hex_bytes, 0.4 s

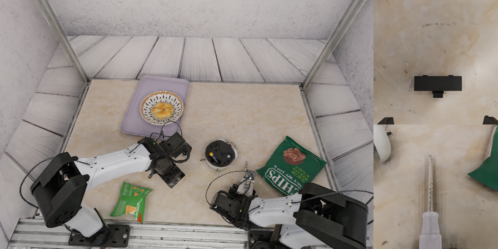R 212 852 279, 26 60 76, 95 -1 -32, 32. L -66 800 312, 13 98 14, 68 1 -73, 71. Camera 867, 0 83 55, 100 0 0

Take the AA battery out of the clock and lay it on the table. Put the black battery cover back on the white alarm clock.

9A07D56E57FE7F37FEA357EF8017FD7F77E78052F9
